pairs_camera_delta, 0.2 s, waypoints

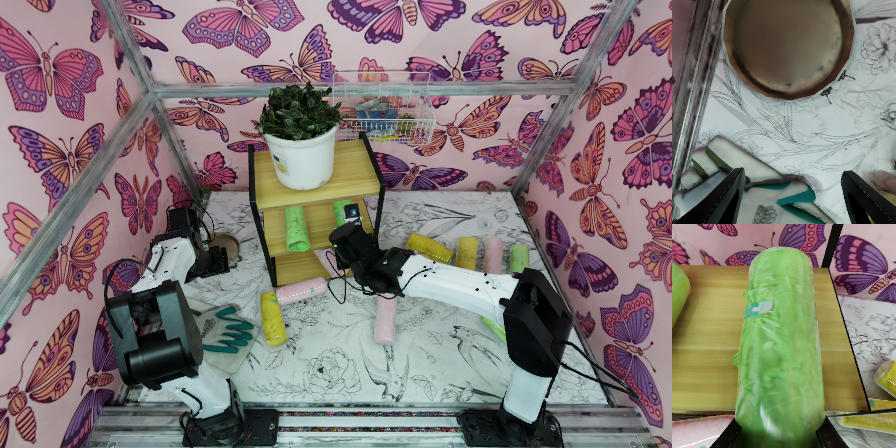R 38 42 842, -14 -30 95, 98 -17 9, 40. L -340 124 893, -9 34 93, 95 -24 18, 69. Camera 867, -1 -64 -77

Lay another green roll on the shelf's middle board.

R: position x=-6 y=-10 z=-1 rotation rx=+1.2 ry=-1.3 rz=+1.1 grip=-40 | L: position x=+0 y=+0 z=+0 grip=+1
